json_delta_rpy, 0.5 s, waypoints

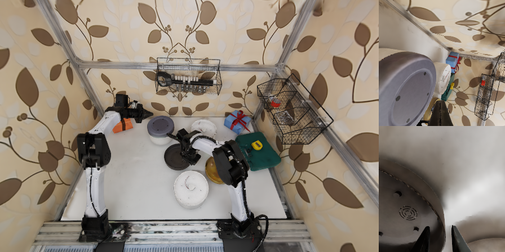R 331 -83 38, 4 2 -100, -62 -79 -4, 28. L 582 150 189, 40 -80 -44, 20 -40 90, 0. Camera -117 -52 863, 66 -3 -75, -3 -100 2

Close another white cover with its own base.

{"right": {"position": {"x": -3.2, "y": -2.6, "z": -8.3}, "rotation": {"roll": -0.8, "pitch": 0.7, "yaw": -0.1}, "grip": 0.29}, "left": {"position": {"x": 0.2, "y": 0.0, "z": -1.9}, "rotation": {"roll": 0.1, "pitch": 0.3, "yaw": 0.0}}}
